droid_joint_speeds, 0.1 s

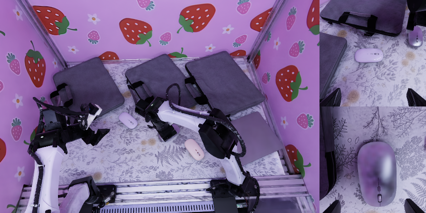R joints 52 121 95 -68 11 113, 264 -23 57, 10 -18 -98, -87 -50 0, 80. L joints 12 55 47 -50 40 46, 245 246 193, 52 -55 -65, -72 -70 1, 83. Camera -89 5 910, 49 -1 -87, -4 -100 -2

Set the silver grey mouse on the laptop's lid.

[-0.04, 0.10, -0.21, 0.28, 0.01, -0.03, 0.14, 0.00, 0.00, 0.00, 0.00, 0.00, 0.00, 0.10]
